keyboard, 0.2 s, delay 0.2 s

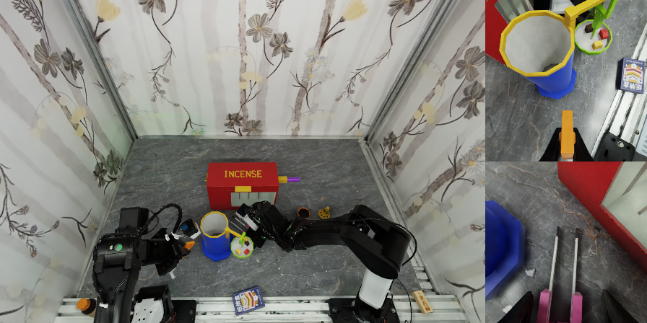R 31 870 389, -56 73 38, 56 0 83, 67. L -155 713 253, 53 79 31, 49 2 -87, 13. Camera 891, 1 77 63, 100 -1 0

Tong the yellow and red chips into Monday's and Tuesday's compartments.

L> x13
